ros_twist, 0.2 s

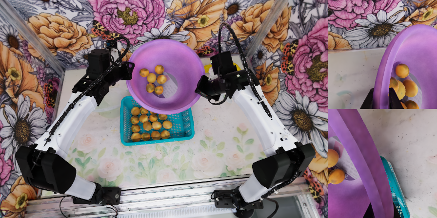R 414 -129 209, 34 36 -87, -27 -85 -46, 16. L 504 162 268, 79 -37 -49, -21 -91 35, 19. Camera 45 4 822, 42 2 -91, 2 -100 -1

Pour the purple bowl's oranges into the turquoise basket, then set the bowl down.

right_twist: {linear: {x: -0.009, y: -0.002, z: -0.018}, angular: {x: -0.01, y: 0.04, z: 0.00}}
right_gripper: {position: 0.000}
left_twist: {linear: {x: 0.003, y: 0.000, z: -0.020}, angular: {x: 0.01, y: 0.03, z: 0.00}}
left_gripper: {position: 0.000}
